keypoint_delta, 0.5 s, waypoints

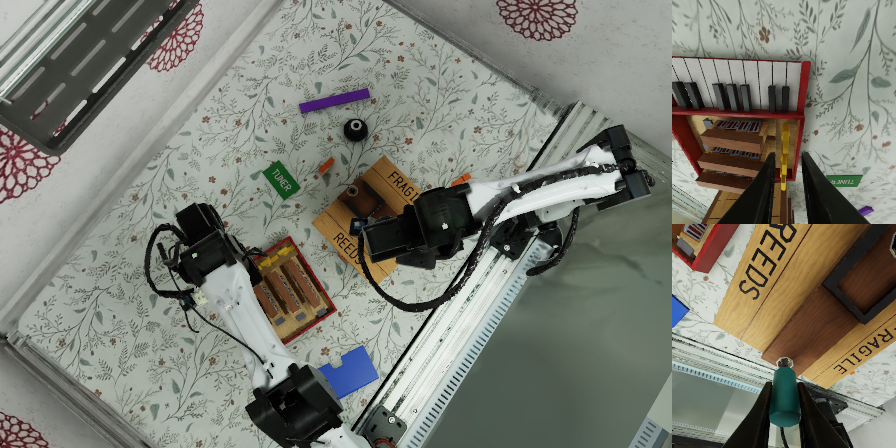R 139 824 120, 1 100 1, 17 -1 99, 24. L -185 899 76, 0 100 0, -58 0 81, 27. Camera 985, 0 98 19, 100 0 0

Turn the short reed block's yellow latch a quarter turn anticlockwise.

R502506500501500512498500489 L500500500497500504503500496
